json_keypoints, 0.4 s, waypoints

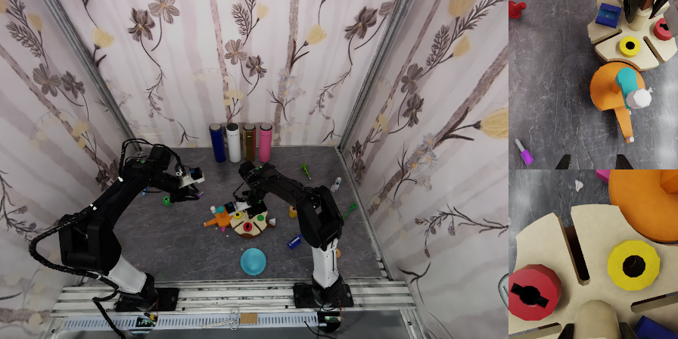R 285 -50 89, -10 24 -97, 92 39 0, 29. L 320 155 181, 11 -63 -77, -98 -18 1, 30. Camera -141 -59 877, 64 -1 -77, -2 -100 0
{"right": {"points": [297.3, -78.6, 204.5, 262.6, -59.6, 88.6, 307.7, -40.7, 88.5]}, "left": {"points": [306.0, 230.8, 272.9, 295.3, 150.8, 180.8, 344.0, 159.9, 180.5]}}

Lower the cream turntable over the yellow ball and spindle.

{"right": {"points": [297.3, -77.4, 199.8, 276.0, -53.1, 83.8, 294.4, -45.4, 83.8]}, "left": {"points": [306.0, 231.0, 272.8, 295.3, 150.8, 180.8, 344.0, 159.9, 180.5]}}
